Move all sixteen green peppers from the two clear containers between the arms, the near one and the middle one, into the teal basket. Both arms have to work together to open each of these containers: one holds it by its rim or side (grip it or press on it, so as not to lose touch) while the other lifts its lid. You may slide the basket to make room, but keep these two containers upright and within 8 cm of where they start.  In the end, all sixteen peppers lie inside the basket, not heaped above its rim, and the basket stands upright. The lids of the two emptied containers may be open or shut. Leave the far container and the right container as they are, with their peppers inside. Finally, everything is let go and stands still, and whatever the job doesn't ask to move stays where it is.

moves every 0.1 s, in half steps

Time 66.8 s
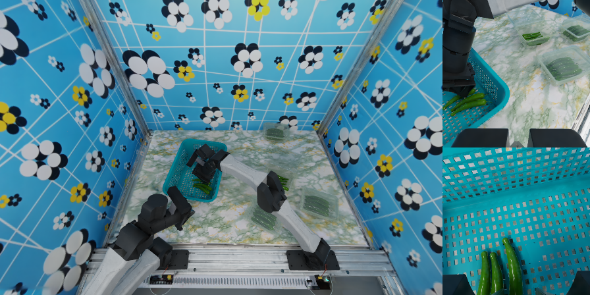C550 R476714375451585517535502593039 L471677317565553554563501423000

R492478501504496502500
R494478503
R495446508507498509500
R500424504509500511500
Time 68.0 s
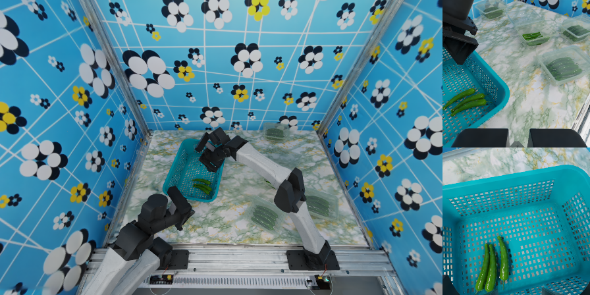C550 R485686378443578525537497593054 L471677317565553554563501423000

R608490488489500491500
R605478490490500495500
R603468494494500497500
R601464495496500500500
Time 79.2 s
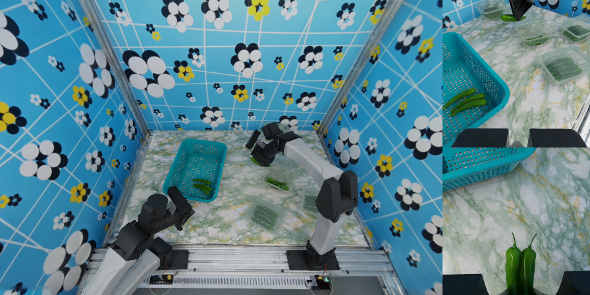C550 R548686382466588532550488586025 L471677317565553554563501423000

R415448504504504522500
R413448510506502525500
R408446514508502525500
R406446519512502527500
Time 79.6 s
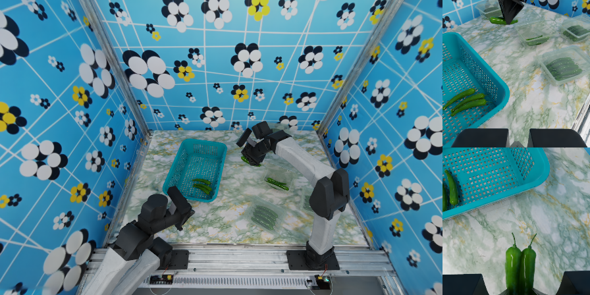C550 R534684382459586532551493586025 L471677317565553554563501423000

R401446523514502527500
R401448523514504527500
R401448527514504527500
R401448527516504528500
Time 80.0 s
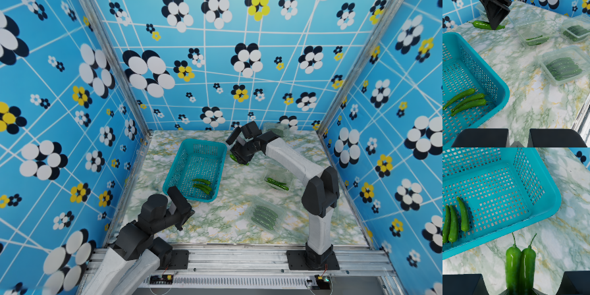C550 R521683383454582534552495585025 L471677317565553554563501423000

R403448527516504528500
R405448527516504528500
R405446531516504528500
R407444531516504526500
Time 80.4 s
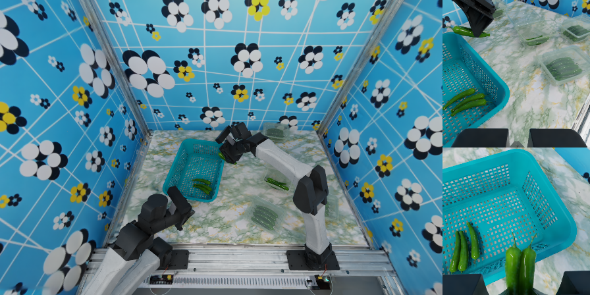C550 R505683386446576536553497585025 L471677317565553554563501423000

R407444531516504526500
R409444530516504526500
R409444528516506526500
R411444528516506526500
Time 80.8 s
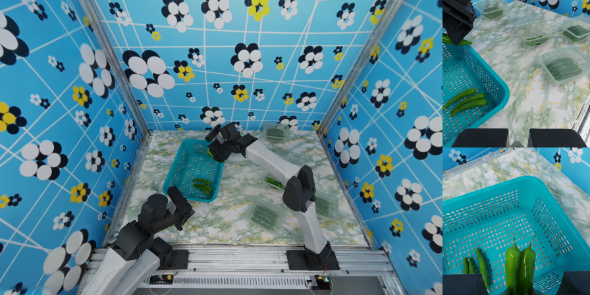C550 R490682388439569539553500584025 L471677317565553554563501423000

R411450528516506526500
R413458528516506526500
R427482527510506517500
R439504524507506509500
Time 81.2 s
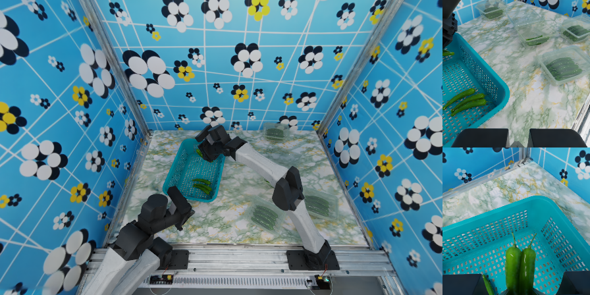C550 R477685391435563541554501584025 L471677317565553554563501423000

R462524521502504500500
R483538514499504494500
R499544510497504492500
R507542507495504489500
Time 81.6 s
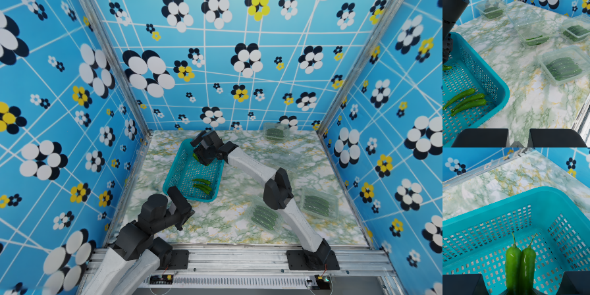C550 R472695392437566541555501584025 L471677317565553554563501423000

R508522503497502492500
R508516503499502494500
R506510501499502494500
R506504503
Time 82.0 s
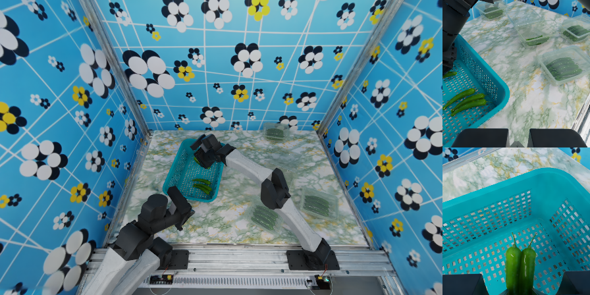C550 R473704393440570539556501583025 L471677317565553554563501423000

R504506500500500496500
R504504500500500496500
R504502502
R504502502500500496500
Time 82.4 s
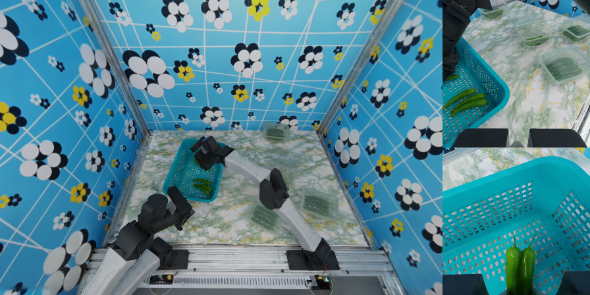C550 R473707392442572538556501583025 L471677317565553554563501423000

R504502502
R504500504
R502494504
R502488504502500498500
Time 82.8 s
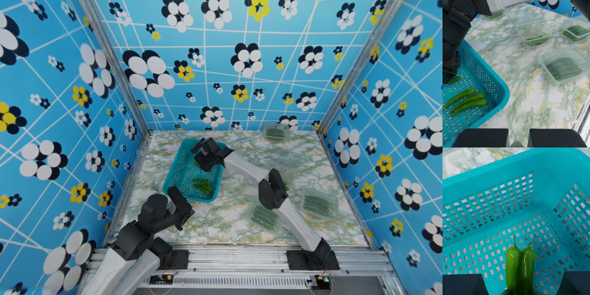C550 R473710392443573537556502583025 L471677317565553554563501423000

R502486504
R502486504
R502478504504500500526
R504476502504500500526
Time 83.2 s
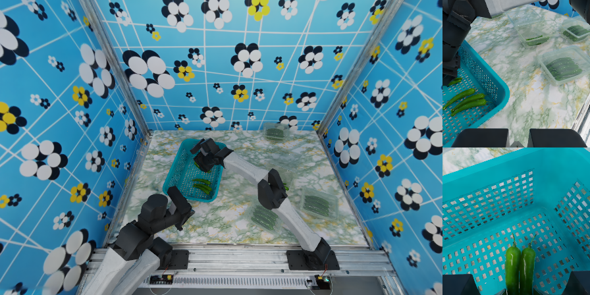C550 R473711392443573537556501583043 L471677317565553554563501423000

R504478502504500500517
R502478502
R502478502
R502478502
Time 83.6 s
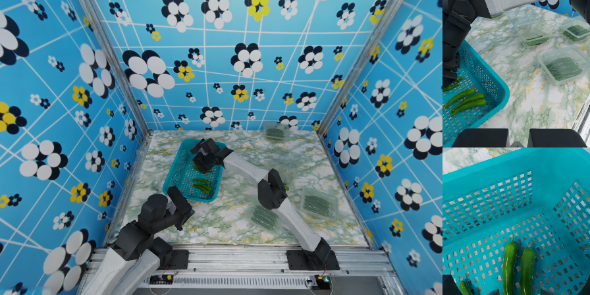C550 R473711393444573538557501582051 L471677317565553554563501423000

R502478500
R500480500
R500480500
R502480500
R500480500
R500480502
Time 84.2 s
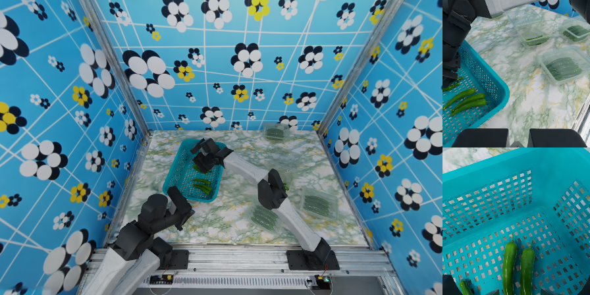C550 R473711393444574538557501582051 L471677317565553554563501423000

R500480502
R500482502
R500486502
R500494502
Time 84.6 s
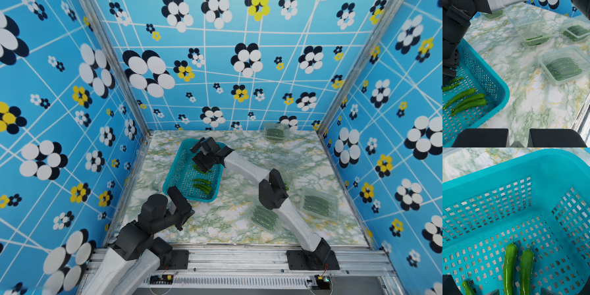C550 R473709393443573539556500583051 L471677317565553554563501423000

hold
R500506500
R500506500
R500506500
R500506500
R500506500
R500506500
R500506500
R500506500
R498468502504500504500
R496430504507500509500
R512396501509500511500
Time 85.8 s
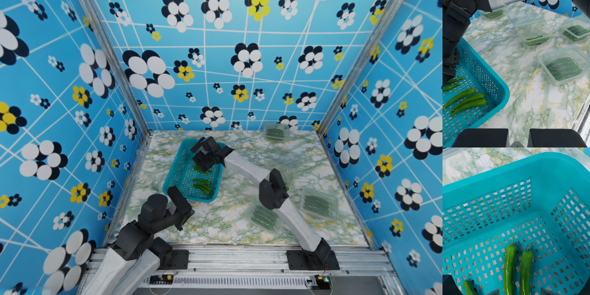C550 R473708393443572539556500583051 L471677317565553554563501423000

R528366497509502513500
R547364496507502511500
R561390492503500506500
R581444494496500498500
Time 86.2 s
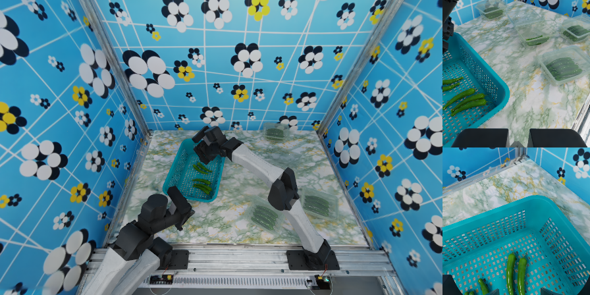C550 R477683391438565544557498582051 L471677317565553554563501423000

R597496491487498489500
R601528489483498484500
R600534485484496482500
R598524481485494485500
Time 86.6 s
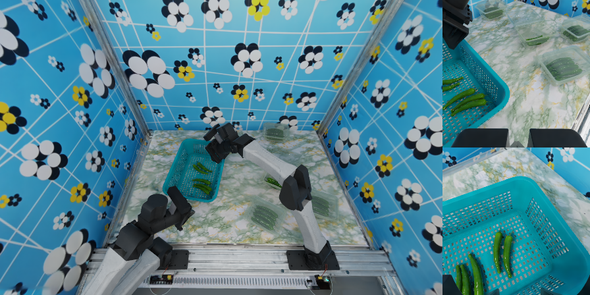C550 R493685391444571541557498582051 L471677317565553554563501423000

R594508481489492489500
R592498482491492491500
R592498482491492493500
R592502482491492491500
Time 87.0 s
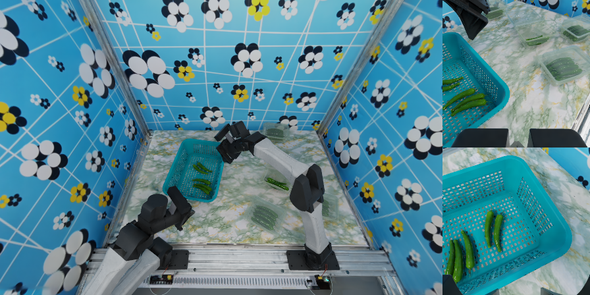C550 R507683389447575539556497583051 L471677317565553554563501423000

R594510479489492491500
R594514479487492489500
R594514479487494489500
R592512479487494489500
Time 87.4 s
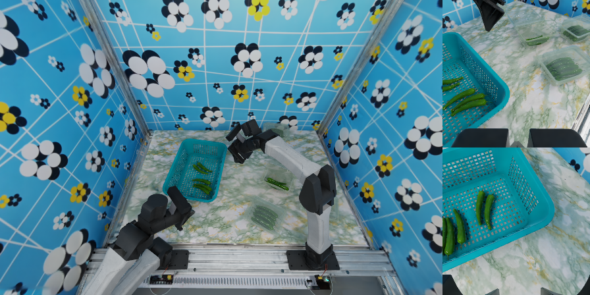C550 R521683388450579536555497584051 L471677317565553554563501423000

R593512475487492491500
R593512473487492491500
R595512473487492491500
R593512473487492491500
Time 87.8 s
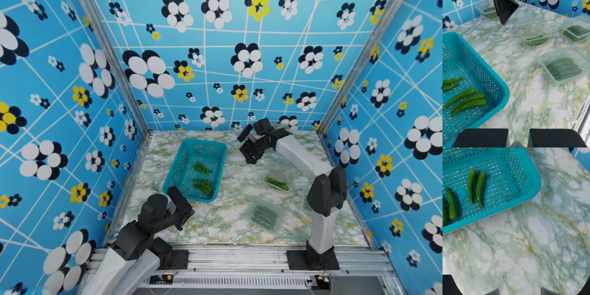C550 R535683386454583532554497584051 L471677317565553554563501423000

R593512473487492491500
R591516470485492491500
R590520466485492489500
R588526462485492489500
